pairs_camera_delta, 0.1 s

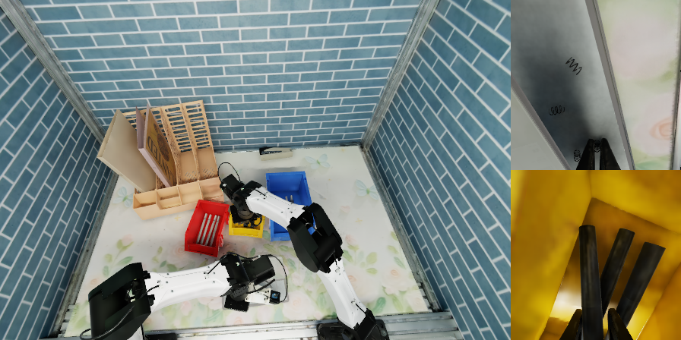R -36 178 955, -4 42 91, 97 -22 14, 20. L -42 393 788, 4 61 79, -17 78 -60, 4. Camera 888, -2 -62 -79

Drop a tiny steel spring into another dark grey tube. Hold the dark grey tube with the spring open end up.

R: position x=-2 y=-4 z=-4 rotation rx=+0.4 ry=-0.2 rz=+0.1 grip=-1 | L: position x=+0 y=+0 z=+0 rotation rx=+0.0 ry=+0.1 rz=+0.0 grip=-2
